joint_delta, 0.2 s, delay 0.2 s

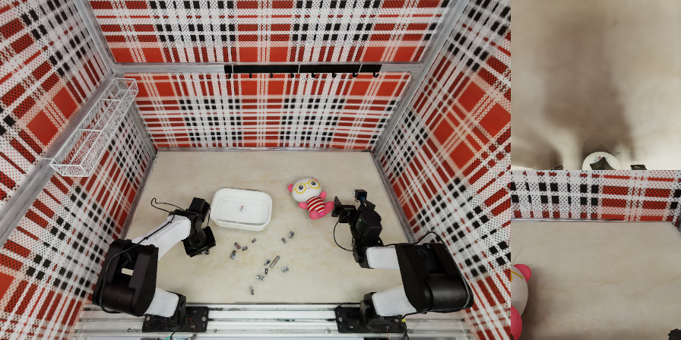R joints 3 85 16 57 5 -1, 379 -305 116, 97 -6 -22, -5 -100 4, 87. L joints -12 84 43 -46 5 -37, 223 241 20, 3 -9 -100, 42 -90 9, 36. Camera -114 51 886, 64 0 -77, 0 -100 0

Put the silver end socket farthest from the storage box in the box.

L497469529443502498501
